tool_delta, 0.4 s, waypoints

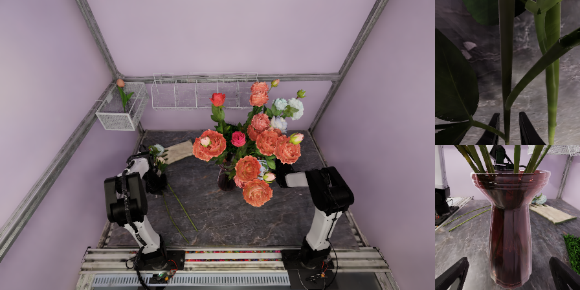R 128 744 468, -100 7 0, 0 1 100, 93. L -280 843 411, 22 97 -5, 92 -19 33, 23. Camera 878, -1 76 65, 100 1 0

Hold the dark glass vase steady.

R500500500500500500501 L499500467500500500501
